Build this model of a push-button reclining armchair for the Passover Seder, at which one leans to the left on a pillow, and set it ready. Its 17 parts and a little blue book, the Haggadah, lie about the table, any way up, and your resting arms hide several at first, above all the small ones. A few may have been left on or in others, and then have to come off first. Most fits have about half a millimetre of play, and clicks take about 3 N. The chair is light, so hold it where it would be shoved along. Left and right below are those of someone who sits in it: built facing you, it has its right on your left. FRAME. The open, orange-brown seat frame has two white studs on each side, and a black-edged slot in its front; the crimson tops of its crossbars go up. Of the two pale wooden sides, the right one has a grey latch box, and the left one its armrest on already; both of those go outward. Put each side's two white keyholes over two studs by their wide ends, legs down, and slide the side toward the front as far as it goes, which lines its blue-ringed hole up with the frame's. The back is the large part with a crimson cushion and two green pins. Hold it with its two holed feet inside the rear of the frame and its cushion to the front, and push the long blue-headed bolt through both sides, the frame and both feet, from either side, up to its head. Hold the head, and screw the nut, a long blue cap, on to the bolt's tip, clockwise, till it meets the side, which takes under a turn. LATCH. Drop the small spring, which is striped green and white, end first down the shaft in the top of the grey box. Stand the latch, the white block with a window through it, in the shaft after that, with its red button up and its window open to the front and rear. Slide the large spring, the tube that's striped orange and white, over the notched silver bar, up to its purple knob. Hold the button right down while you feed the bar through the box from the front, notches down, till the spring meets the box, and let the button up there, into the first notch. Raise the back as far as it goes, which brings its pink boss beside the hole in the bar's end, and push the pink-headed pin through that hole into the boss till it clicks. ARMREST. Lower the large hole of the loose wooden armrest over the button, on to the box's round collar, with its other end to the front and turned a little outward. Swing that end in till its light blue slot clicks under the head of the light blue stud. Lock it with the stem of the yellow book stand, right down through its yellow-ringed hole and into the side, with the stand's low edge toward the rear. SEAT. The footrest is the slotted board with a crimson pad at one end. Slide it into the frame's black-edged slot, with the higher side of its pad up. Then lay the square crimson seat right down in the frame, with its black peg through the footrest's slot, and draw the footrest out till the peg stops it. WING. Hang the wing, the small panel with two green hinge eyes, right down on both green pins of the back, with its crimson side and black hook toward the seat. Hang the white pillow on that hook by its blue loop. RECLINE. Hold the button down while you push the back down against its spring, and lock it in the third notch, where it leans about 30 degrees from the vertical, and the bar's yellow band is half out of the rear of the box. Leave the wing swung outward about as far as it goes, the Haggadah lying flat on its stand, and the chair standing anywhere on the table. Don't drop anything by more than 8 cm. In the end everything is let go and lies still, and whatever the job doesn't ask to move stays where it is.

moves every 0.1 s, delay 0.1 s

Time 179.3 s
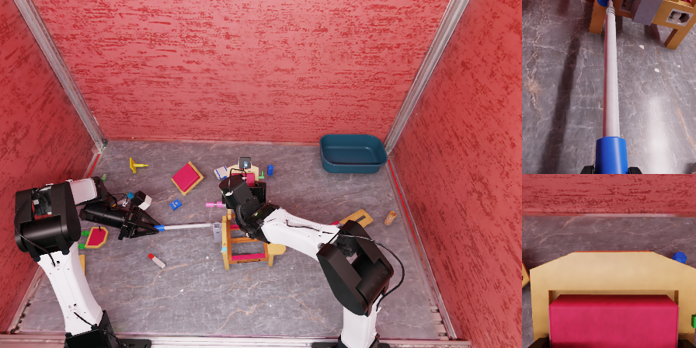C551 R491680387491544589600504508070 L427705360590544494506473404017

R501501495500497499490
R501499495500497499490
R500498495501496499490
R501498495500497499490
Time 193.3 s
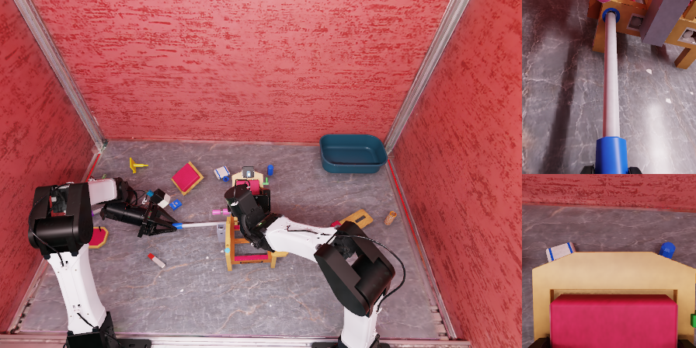C551 R495686385494543590600499508070 L439706363590542491503473404017

R498501500 L504493497500499506490
R498501500 L505493493500496506490
R498501500 L505495493502494503490
R498501499 L505499494502494499490
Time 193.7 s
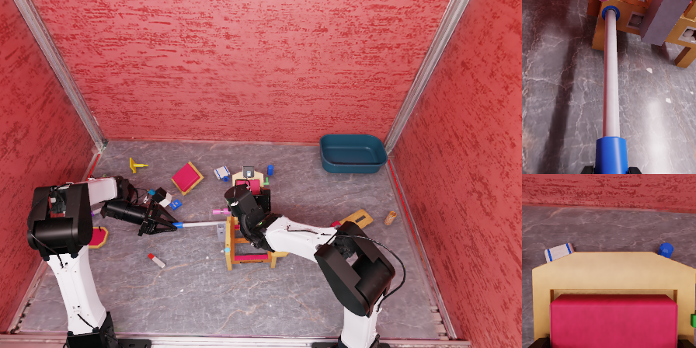C551 R495685385494543590600498507070 L440705363589545492506472404017

L506503499502497496490
L506505503502501495490
L507503507502505497490
L508501509501507499490
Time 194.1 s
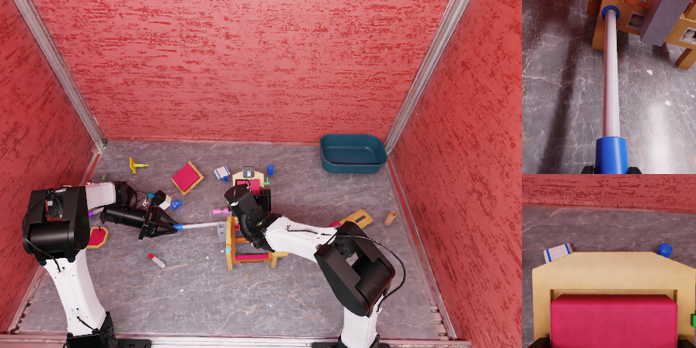C551 R496685385495543590600498507070 L440706362590544495508473404017

R498501499 L508496507501506502490
R497501499 L509491504502504505490
R497501499 L508492498501499504490
R498501499 L507492493500495504490
